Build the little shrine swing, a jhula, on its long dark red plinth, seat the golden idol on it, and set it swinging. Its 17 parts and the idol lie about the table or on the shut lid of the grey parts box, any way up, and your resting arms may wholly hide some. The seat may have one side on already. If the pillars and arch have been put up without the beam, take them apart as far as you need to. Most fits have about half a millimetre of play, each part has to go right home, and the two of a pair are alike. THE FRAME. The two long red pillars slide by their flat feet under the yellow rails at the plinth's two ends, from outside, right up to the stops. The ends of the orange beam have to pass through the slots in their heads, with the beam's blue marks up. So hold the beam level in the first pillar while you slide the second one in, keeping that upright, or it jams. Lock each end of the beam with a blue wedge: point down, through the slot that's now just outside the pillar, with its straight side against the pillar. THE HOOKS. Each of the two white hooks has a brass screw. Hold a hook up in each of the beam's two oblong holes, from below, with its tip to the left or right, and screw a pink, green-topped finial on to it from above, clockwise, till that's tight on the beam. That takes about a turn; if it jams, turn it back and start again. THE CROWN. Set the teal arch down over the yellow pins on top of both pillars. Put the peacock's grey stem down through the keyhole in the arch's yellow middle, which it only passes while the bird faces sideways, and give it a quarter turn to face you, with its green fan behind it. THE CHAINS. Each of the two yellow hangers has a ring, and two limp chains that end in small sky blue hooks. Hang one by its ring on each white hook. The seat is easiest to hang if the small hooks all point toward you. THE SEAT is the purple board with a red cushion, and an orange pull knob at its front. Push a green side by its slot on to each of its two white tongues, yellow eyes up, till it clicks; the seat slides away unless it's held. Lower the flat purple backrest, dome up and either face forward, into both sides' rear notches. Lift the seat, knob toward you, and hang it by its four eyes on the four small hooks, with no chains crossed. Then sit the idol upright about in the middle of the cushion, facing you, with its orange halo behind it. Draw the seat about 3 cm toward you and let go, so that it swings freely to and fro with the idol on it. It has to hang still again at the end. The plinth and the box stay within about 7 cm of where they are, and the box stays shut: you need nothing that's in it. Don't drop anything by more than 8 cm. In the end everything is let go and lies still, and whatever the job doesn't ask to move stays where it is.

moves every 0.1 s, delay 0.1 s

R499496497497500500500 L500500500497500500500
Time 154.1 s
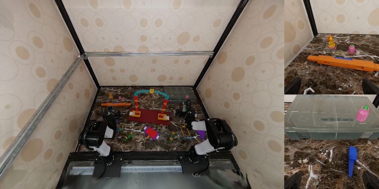C551 R593707377508550586600496493092 L433697371474520594596510524091

R498492495494499500500 L500500499493500501500
R498473494494499500500 L499488499493500501500
R498452497496499500500 L498474500495500500500
R498437499 L501463503496501500500
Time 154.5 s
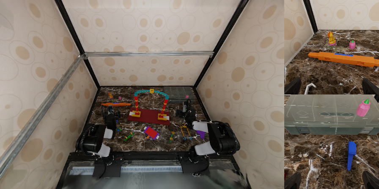C551 R593702375508555583600495494092 L433694370474525593596512524091

R498436496497499500500 L503462504494502501500
R494446491492497500500 L505468508489504501500
R491452488489495500500 L507473511486506501500
R487456484486493500500 L508477511482507500500
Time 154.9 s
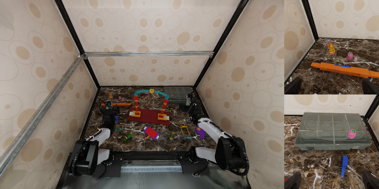C551 R593680377507554584600495494092 L434679373476526593597512521091

R486457480485492500500 L508479509481508500500
R486457472484492500500 L507476502480508500500
R486457465484492500500 L507473496481508500500
R487457456484492501500 L506471488481508499500
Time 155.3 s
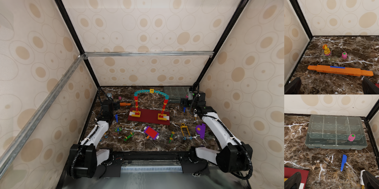C551 R589662372502564577600495501092 L437669377485543589599514510091

R488457450484492501500 L506469481481508499500
R490460442484492501500 L506469473481507498500
R491462436483492501500 L507469467480507498500
R493471436484492501500 L506474463482507498500
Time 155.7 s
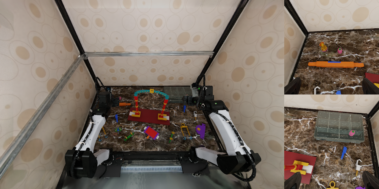C551 R587646359497572569600497507092 L440657373492557582599512501091

R494477439485493501500 L504478461483506498500
R494483441486493501500 L503484461484505498500
R495490456489494501500 L502489469488504498500
R497484454491495501500 L504483462488504497500
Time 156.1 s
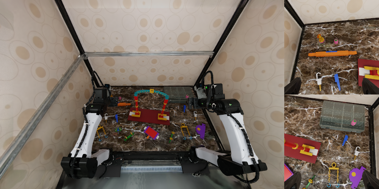C551 R586639346494579561599498511092 L441651364497568574599510496091

R498478449493496501500 L505477453487505497500
R498476460497496501500 L505470448487505496500
R498483473499497501500 L505471446488505496500
R498492485499498501500 L505481445486504496500
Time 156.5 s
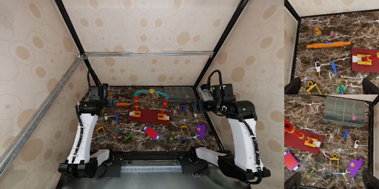C551 R586632337493579561599499513092 L442642354501573568600506492091

R497496492 L506487448487504497500
R497496495 L505489453489503497500
R497497496 L504490460492503498500
R497498497 L503491466493503498500
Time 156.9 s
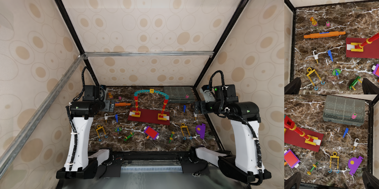C551 R587632336493580560599499513092 L443638341506580560599501488091

R497497497 L503491472495502498500
R497497497 L502492476496502498500
R497498498 L502494482497501499500
R497499498 L501493487499501499500
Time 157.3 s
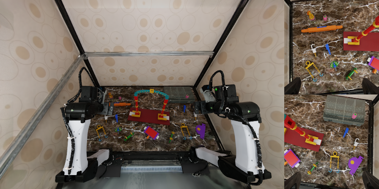C551 R586631335493579560599499513092 L444636336508582557599500487091

R498500499 L500490490501501500500
L500488492503500500500
L499487493503500500500
L499488494503500500500
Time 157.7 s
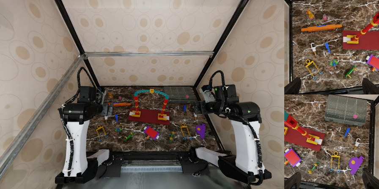C551 R586631335492580560599500514092 L444634335508581558599500487091

L499490494
L499493495
L499495495
L499496496
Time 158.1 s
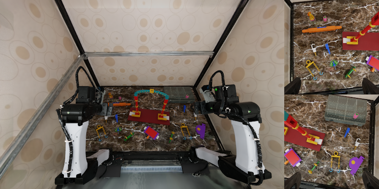C551 R586631335492580560599500514092 L444633334508581559599500487091

L499495496
L499495496
L500496497
L500498498
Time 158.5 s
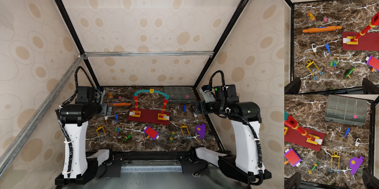C551 R586631335492580560599500514092 L444631334508580559599500488091

hold
hold
hold
hold
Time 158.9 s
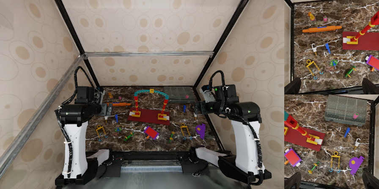C551 R585631335491579560599499515092 L444631334508580559599500487091

hold
R500499512507498493500
R499498523513495487500
R487500530520488480483
R477499533526484475483
R464499529530480474477
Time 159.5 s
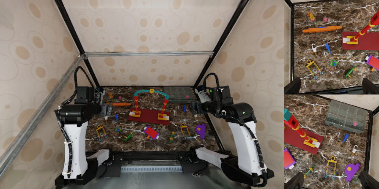C551 R577635340492572569592479533072 L444631333508580559599500487091

R460496525534480476485
R456495515536481479479
R453495508538482482487
R450496496537482486493
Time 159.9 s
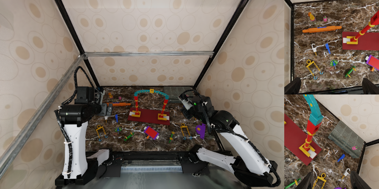C551 R559641340481553582569448550049 L444631333508580559599500487091

R450497488536482490500
R446493492533480492500
R443491499530478492500
R448480520531481490500
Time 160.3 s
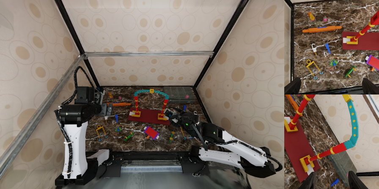C551 R541645335461534586545426550048 L444631333508580559599500487091

R452472533532482487500
R456464540536483485500
R461460541539484484500
R469458537542486484500
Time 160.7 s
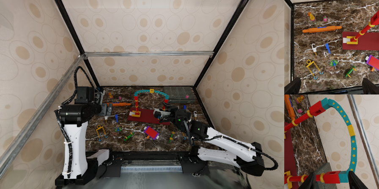C551 R529642347454521586523409535048 L444631333508580559599500487091

R476457536543488483500
R484471527533491485500
R490485518523494486500
R495489506515496493500
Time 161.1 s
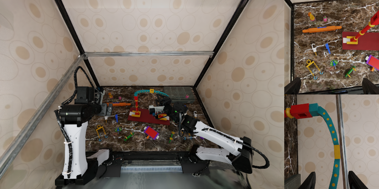C551 R524636358448505585503400507048 L444631333508580559599500487091

R498490501510498498500
R499493500506499501500
R501496501504500501500
R501498501
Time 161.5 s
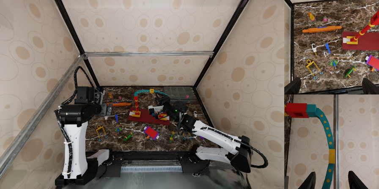C551 R523633358446501584499400500048 L444631333508580559599500487091

hold
hold
hold
hold
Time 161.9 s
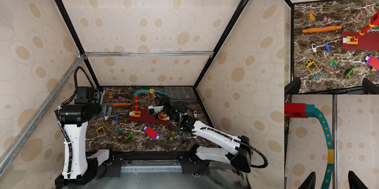C551 R523633358446499584500400499048 L444631333508580559599500487091

hold
hold
R497491504501500502500
R495481508503500504500
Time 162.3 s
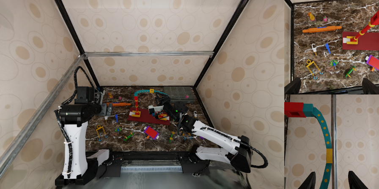C551 R523633359447499585500400498048 L444631333508580559599500487091

R490480515503500504500
R487477520504500505500
R490478514504500505500
R491483513503499504500
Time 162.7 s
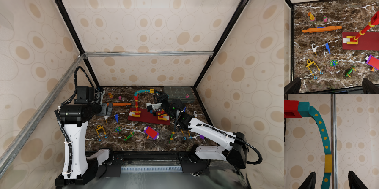C551 R519633364447498585501400498048 L444631333508580559599500487091

R492483511503499503500
R493482510503500503500
R494486508502500503500
R495490506501500502500
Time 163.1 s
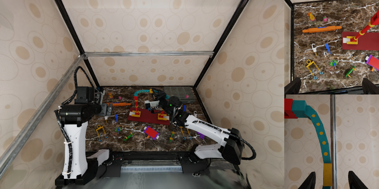C551 R517633368447497585501400498048 L444631333508580559599500487091

R496492506
R496492506501500501500
R496491505
R497491504501500501500
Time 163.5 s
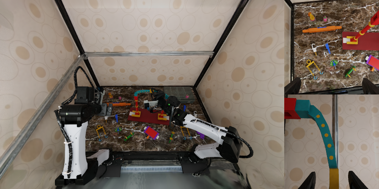C551 R516635369447499585499400499048 L444631333508580559599500487091

R497491504
R498490504501500502500
R498489503
R499487502
